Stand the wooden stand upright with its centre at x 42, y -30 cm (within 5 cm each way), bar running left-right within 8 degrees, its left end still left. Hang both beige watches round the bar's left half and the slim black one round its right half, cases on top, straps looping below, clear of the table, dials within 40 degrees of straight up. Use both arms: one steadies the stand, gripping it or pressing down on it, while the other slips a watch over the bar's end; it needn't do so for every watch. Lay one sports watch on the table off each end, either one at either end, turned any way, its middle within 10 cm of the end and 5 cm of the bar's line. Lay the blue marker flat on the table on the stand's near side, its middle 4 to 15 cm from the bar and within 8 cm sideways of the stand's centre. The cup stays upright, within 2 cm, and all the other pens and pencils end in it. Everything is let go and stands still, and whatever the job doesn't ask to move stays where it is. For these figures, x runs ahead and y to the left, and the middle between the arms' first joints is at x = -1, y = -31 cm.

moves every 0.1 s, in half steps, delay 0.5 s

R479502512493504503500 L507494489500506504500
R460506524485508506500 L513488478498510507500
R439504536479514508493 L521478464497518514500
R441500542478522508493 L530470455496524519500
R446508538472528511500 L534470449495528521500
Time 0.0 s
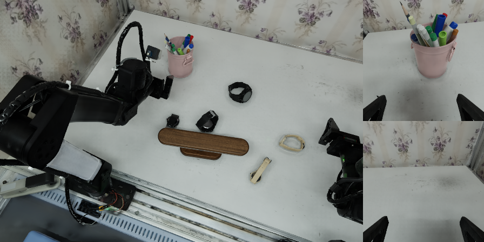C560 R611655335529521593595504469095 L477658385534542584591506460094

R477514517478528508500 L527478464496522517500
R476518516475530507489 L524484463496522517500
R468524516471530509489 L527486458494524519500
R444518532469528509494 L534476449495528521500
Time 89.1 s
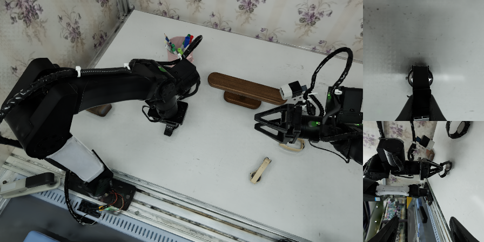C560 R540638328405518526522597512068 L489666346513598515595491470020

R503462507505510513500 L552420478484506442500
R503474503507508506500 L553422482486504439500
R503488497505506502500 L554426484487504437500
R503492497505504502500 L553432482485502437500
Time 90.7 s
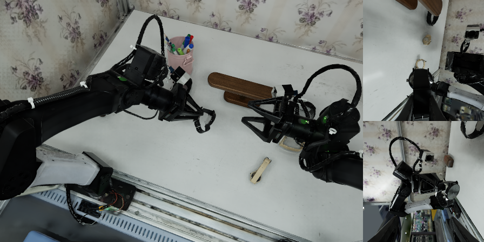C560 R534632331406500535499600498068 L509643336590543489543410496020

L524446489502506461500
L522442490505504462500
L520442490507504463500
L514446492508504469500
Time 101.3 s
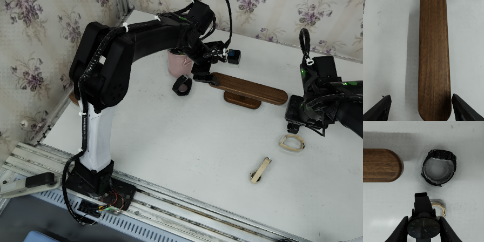C560 R579657342516592536594497467041 L527656382563578504469530410077

L498504494497500503490
L500488500502500499490
L501486502502500499490
L501486502502500499490
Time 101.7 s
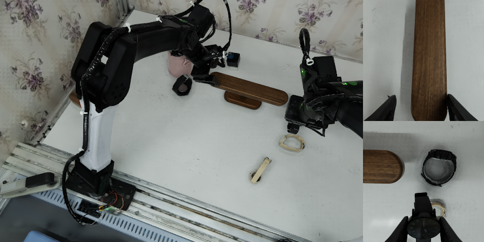C560 R579657342516592536594497467041 L526663380560580499467524409062

L501486502502500499490
L501486502502500499495
L501486502502500499495
L501488502501500497495
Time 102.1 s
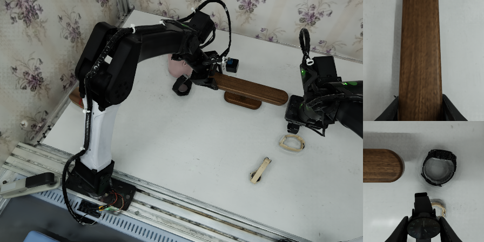C560 R579657342516592536594497467041 L525664379559581498467523408049

L503488501503500497505
L503488503
L503490501
L503490501
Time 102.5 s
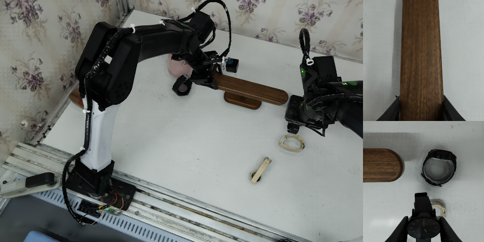C560 R579657342516592536594497467041 L525664379559581498467522408049

L503490501
L503490501
L503490501
L504492500
L504494500
L504498500
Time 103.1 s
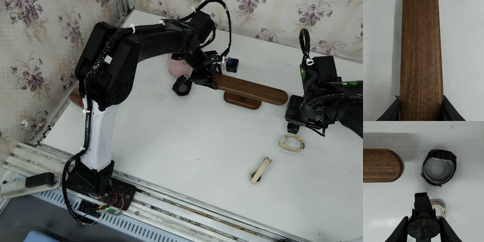C560 R579657342516592536594497467041 L525664379559581499467523408049

L504498500
L504498500
L504498500
L504498500
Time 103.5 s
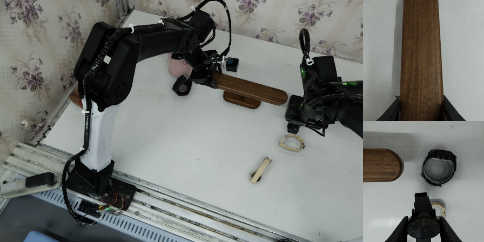C560 R579657342516592536594497467041 L525663379559581499467523409049

L504498500
hold
hold
hold
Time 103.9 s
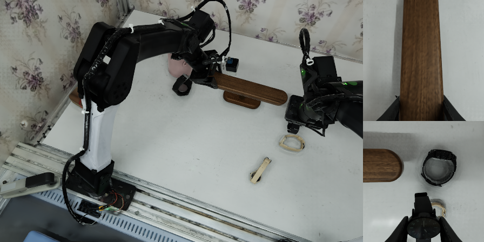C560 R579657342516592536594497467041 L525663379559581499467524409049

R502500512
R507502525
R515504550502500499500
R524506568
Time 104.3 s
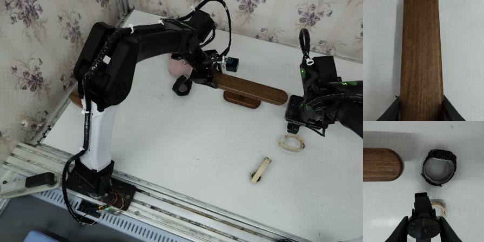C560 R578657342516592536594497467041 L525663380559581500467524409049

R522504554
R524502557504502499500
R523502562
R519502561
R515506546501500497500
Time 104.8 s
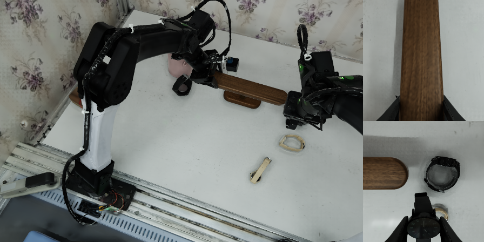C560 R579658350515592536595497467041 L525663380560580500467524409049

R504506518
R498502507
R493500505
R489502504
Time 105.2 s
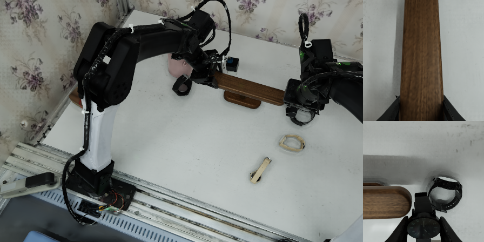C560 R581658360516591539594497467041 L526663379560580499467524409049

R479504506
R472504506
R471504507
R469502508
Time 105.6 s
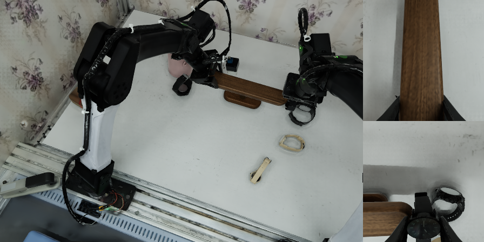C560 R582658363516591539595497468041 L526663379560580499467524409049

R471502507499506498500
R472502506497508499500
R471504507497508499500
R469504508497508499500
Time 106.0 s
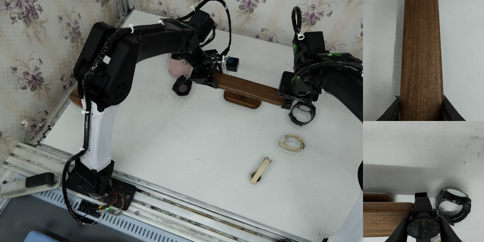C560 R577659365515591539595497470041 L526663379560580499467524409049

R466504506499508498500
R466504506499508496500
R478504504499508496500
R484504502497508497500
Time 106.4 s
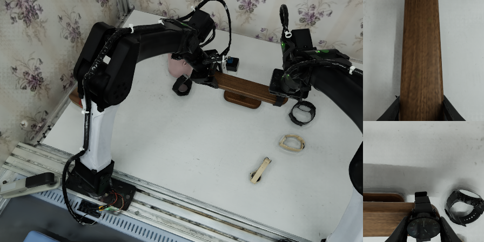C560 R571658367514591539595498470041 L526663379560580499467524409049

R491506499497510497500
R492504501497508497500
R489506500499508496500
R491506499499506496500
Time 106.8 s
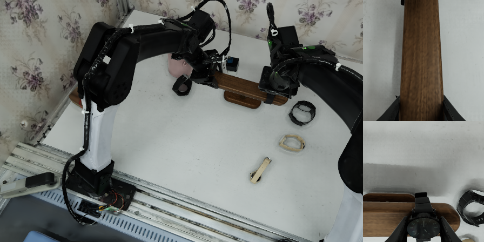C560 R563658369514591540596498471041 L526663379560580499467524409049

R491506499499506496500
R492504501499506496500
R494504500499508496500
R499506498499508496500
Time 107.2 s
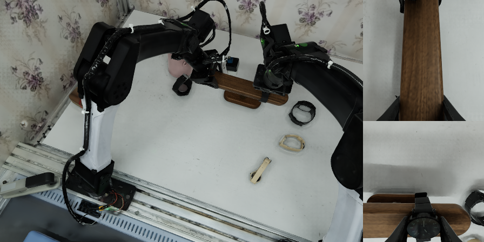C560 R561658370514591539595498470041 L526663379560580499467524409049

R504506494499508496500
R509506495499506496500
R509504495499506496500
R509504495499506496500
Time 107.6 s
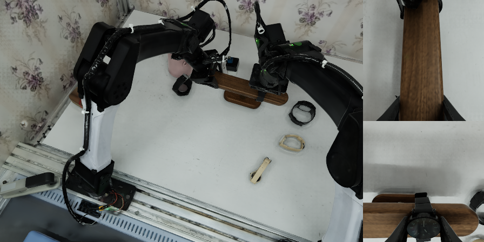C560 R558658371514591540595499470041 L526663379560580499467524409049

R507506495497506497500
R505506496
R501504497
R501504497
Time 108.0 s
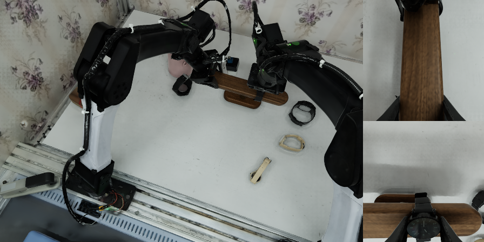C560 R558658371515591540595498469041 L526663379560580499467524409049

R501504497
R501504497
R501504497
R501504497
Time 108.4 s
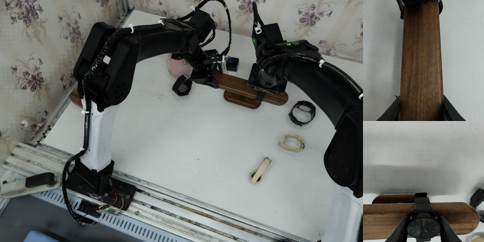C560 R559658371516591539594497467041 L526663379560580499467524409049

R502504499
R502504499
R502504499
R501504497
L498500501500500500508
R501504497
hold
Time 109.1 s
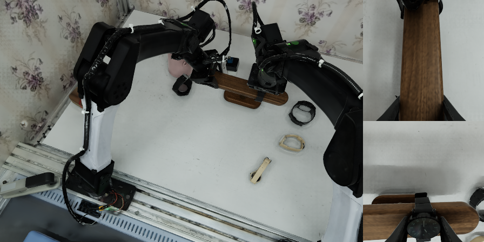C560 R559658371516591538594497467041 L526663379560580499467524409049

hold
hold
R501504497499498498514 L500500500500500500514
L500500500500500500513
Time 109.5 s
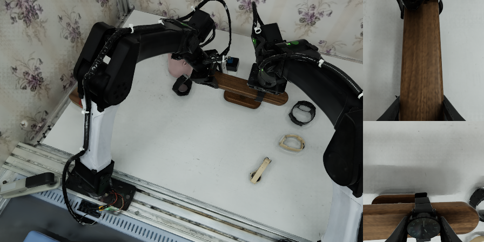C560 R559658371516591538594497467041 L526663379560580499467524409049

R497484493500500500511 L496498501501500502538
R490468485 L494496502501498502531
R492452467499502503500 L484472502501498504517
R494434451501504504500 L475448501
R509444434503512507495 L473438495497498503500
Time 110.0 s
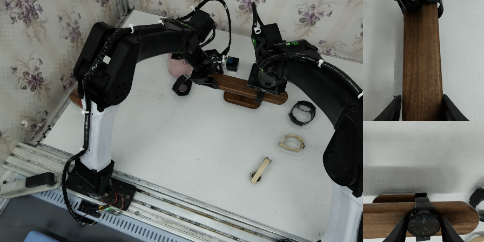C560 R559659371518591538594496466054 L526662379561579499467524409069

R526454426509518512495 L469440490493496503500
R536472426511524513500 L464456484487494505500
R525474459514520514500 L466482483486494508500
R527476470516524515495 L470492477477492507500
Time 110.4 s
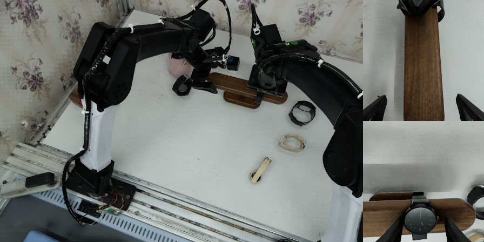C560 R559659367519592534594493466055 L526660379561579499466524409093

R529480470519526516495 L472494472472490504500
R537488450517528517491 L473490468467486502500
R525476469518522514493 L475494473473488502500
R524476474519522516490 L476492471471486502500
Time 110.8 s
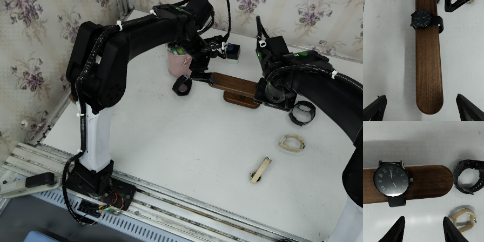C560 R564659352521594529591492460051 L524650379563578498467525409093

R525482469519524516490 L477492468467486502500
R536494448517526517493 L475494462462484501500
R526484467516522515500 L475498469469486503500
R524484472518522514500 L475498467467486504495
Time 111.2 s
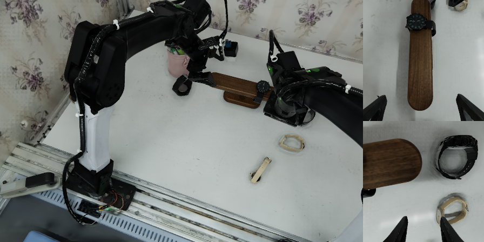C560 R570662343521594526586494449040 L523649376563577492470515406093

R524488472518522514500 L475500462465484503495
R535500451515526516500 L471504457458484503493
R525490469516520513500 L473508463465486505500
R516484485518516513500 L474502459459484505493
